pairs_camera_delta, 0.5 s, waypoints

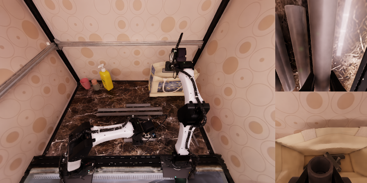R 241 -192 768, 1 -25 97, 100 0 0, 33. L 4 330 697, 5 61 79, 4 79 -61, 26. Camera 795, 1 -64 -77

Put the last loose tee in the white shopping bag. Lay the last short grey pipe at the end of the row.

R: position x=+3 y=-14 z=+22 rotation rx=+5.4 ry=+0.2 rz=+0.4 grip=-33 | L: position x=+5 y=+0 z=-4 rotation rx=-0.6 ry=+2.2 rz=-0.7 grip=-26
